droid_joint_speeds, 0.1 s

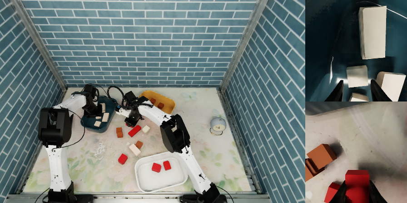R joints 38 144 126 -54 -11 -26, 417 67 39, 12 34 -93, 91 -41 -4, 31. L joints -3 128 97 -46 1 -10, 476 276 32, 23 -3 -97, 11 -99 5, 44. Camera -133 -62 901, 64 -1 -77, 0 -100 1

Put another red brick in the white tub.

[0.17, -0.81, -0.92, 0.15, 0.15, 0.77, 0.83, -0.18, -0.44, 0.00, -0.44, 0.14, 0.07, 0.54]
